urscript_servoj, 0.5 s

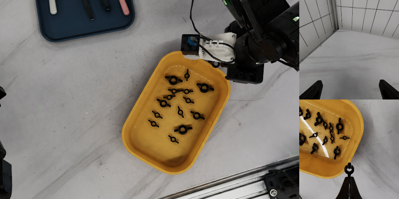R joints 19 89 69 -60 -9 -46, 279 -178 113, 11 19 -98, 92 -39 2, 3. L joints -3 91 24 48 -22 -9, 395 349 99, 89 33 -32, 35 -94 3, 92. Camera 156 8 772, 14 -3 -99, -29 -96 -1
servoj([0.3287, 1.5575, 1.1977, -1.0476, -0.1485, -0.8109]) # right
rq_move(245) # right
servoj([-0.0487, 1.5878, 0.4196, 0.8300, -0.3847, -0.1567]) # left
rq_move(0) # left

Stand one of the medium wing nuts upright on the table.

servoj([-0.0903, 1.8464, 1.4233, -1.0273, -0.1708, -0.9559]) # right
rq_move(255) # right
